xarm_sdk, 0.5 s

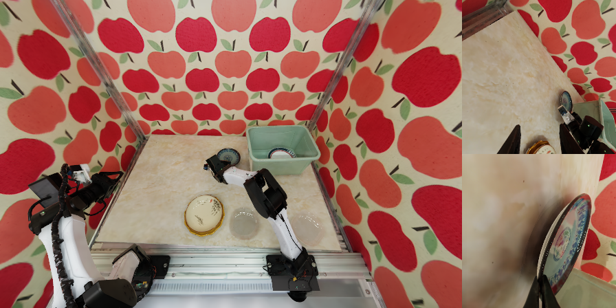R 476 -30 31, 74 -14 -66, 65 -11 75, 5. L 263 385 266, 86 -14 -49, 32 -60 73, 40. Camera -53 -54 793, 63 0 -77, 0 -100 0
right.set_servo_cartesian([476.2, -30.3, 31.2, 131.4, 0.7, 79.7])
right.set_gripper_position(42)
left.set_servo_cartesian([263.1, 384.7, 266.0, 123.9, -27.8, 63.1])
left.set_gripper_position(368)

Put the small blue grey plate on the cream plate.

right.set_servo_cartesian([461.2, -27.0, 60.0, 129.6, 0.2, 78.4])
right.set_gripper_position(0)
left.set_servo_cartesian([263.1, 384.7, 265.8, 123.9, -27.8, 63.1])
